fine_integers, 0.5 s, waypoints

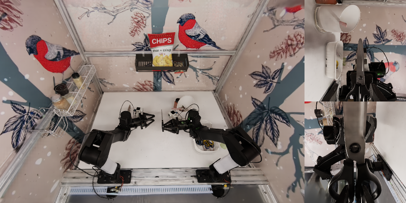R 232 -3 199, -8 100 -6, -7 -6 -100, 15. L 306 67 187, 31 -95 -8, 7 -6 100, 41. Camera -148 70 883, 65 0 -76, -1 -100 0
23234,-261,19941,-16278,-28,1205,1522,30578,6698,18658,16279,2988,1976,4066

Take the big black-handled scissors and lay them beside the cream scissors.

23324,-52,20537,-15754,-434,660,0,30514,6499,20288,15643,2573,2332,3954
